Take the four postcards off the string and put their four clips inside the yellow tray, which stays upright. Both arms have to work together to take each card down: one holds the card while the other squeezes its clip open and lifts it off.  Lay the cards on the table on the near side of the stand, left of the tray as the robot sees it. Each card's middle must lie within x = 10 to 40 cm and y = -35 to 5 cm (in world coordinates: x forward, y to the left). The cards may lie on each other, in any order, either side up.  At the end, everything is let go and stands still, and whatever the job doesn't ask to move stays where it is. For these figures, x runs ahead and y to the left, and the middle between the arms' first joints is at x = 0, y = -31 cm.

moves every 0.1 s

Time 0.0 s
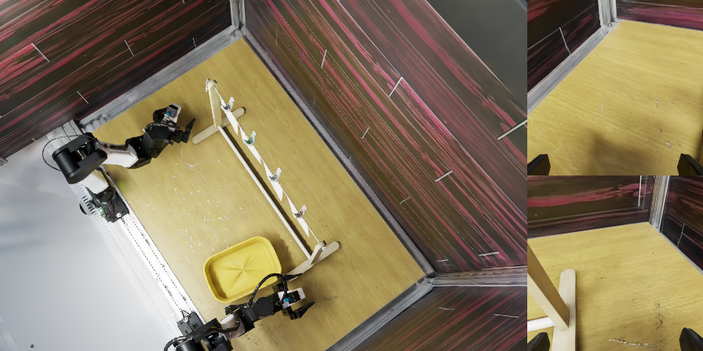C577 R534895250589525537538503408090 L428902400543540581587505452090

R494490503500497500500 L503492489501506497500
R488479507500494499500 L506484479502512494500
R482467510501492498500 L509477470503517492500
R477463514501489499500 L514470468504520490500
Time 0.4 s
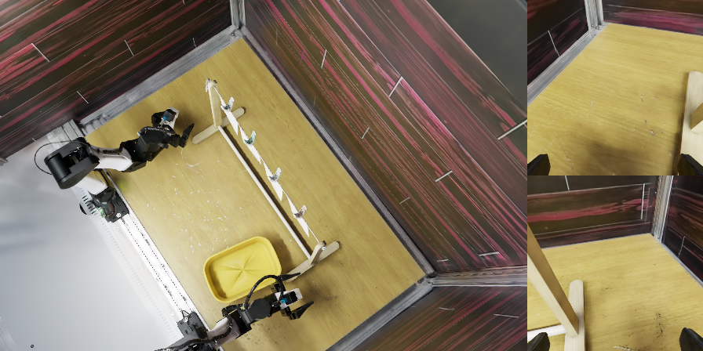C577 R531886251589520541541504409090 L428899394552537577582501443090

R479477513498489502500 L514474474504518492500
R479481514497489503500 L514477473504518493500
R480479516497488503500 L514479470503518493500
R480477516497488502500 L513481471503517494500
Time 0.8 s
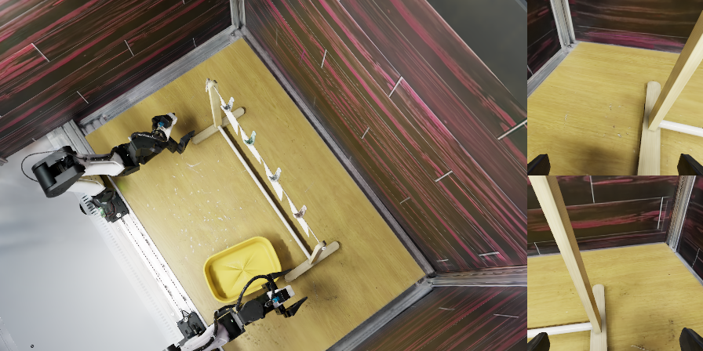C577 R525878254585520550550504413090 L432892387567529568572497431090

R478466518498486501495 L515476467503519493494
R475462520498485501495 L517475463503521493494
R471457522498482501492 L520472456503524492492
R470455523499481500494 L522471453504525492495
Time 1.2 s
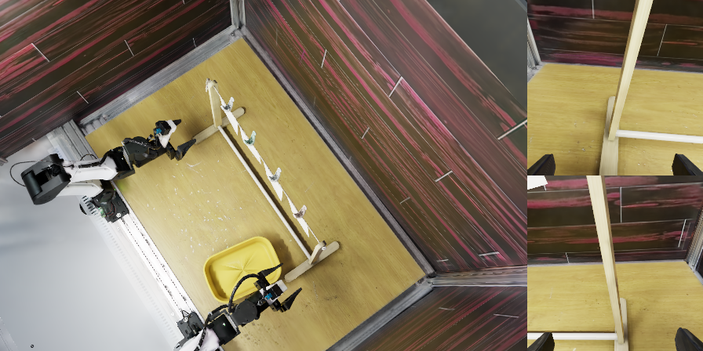C577 R518863259578516561561503421083 L437882376582520554556493418081

R470458523498479501489 L524471451504525492491
R470459525498478501492 L526469450504525492493
R470457526498477501490 L527466453504524491491
R469455527498477500493 L528461456504524489494
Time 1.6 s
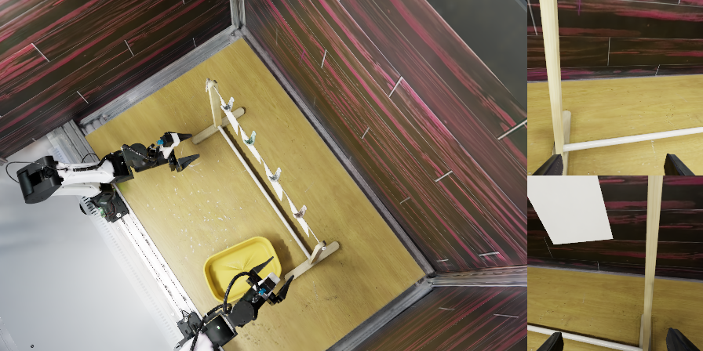C577 R511847266565515575575503434070 L444876361594513533534491406070

R470457526499478499492 L525459462505522488493
R472462524499479500495 L523461465505521488500
R477473520498483500500 L519466471505518489500
R478471519498483500500 L518467473505518489500
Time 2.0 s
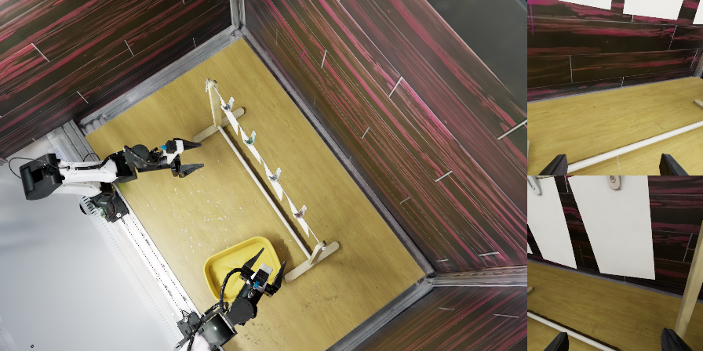C577 R505835273551514585586502448064 L451869352599505515515491402064

R477467519499483499500 L518466473505518488500
R479467518500485499500 L516467475505517488500
R480470516500486499500 L515467476505517488500
R482476514499487499500 L513468478505516488500
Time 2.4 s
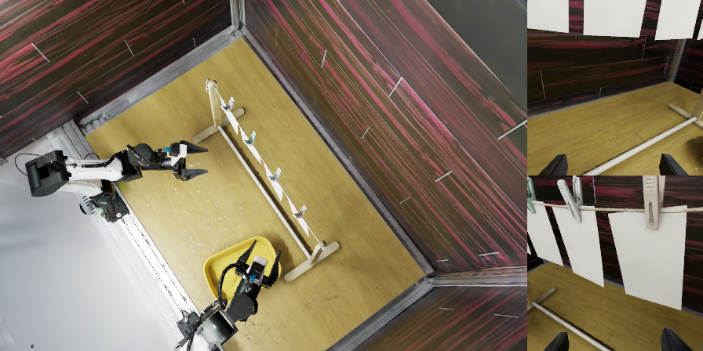C577 R501825278540512591592501460064 L455864346600499500499492400064

R484479512499489500500 L512470480504515489500
R485481510500490499500 L509473482504513490500
R487486507500492499500 L506477486503510491500
R487483508500492499500 L509475483503513490500
